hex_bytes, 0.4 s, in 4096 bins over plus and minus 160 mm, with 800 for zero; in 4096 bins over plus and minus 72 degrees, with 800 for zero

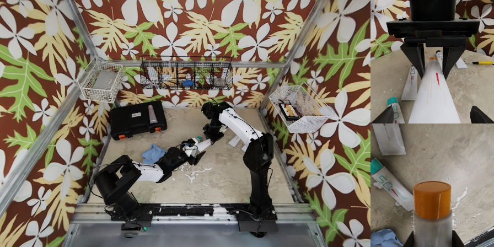R 147 733 461, -8 99 -8, 61 -1 -79, 32. L 76 714 409, 78 14 61, 62 0 -79, 80. Camera 886, 1 78 63, 100 -1 0

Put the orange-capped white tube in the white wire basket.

800800800800800800B5F80C7F9802800800800329
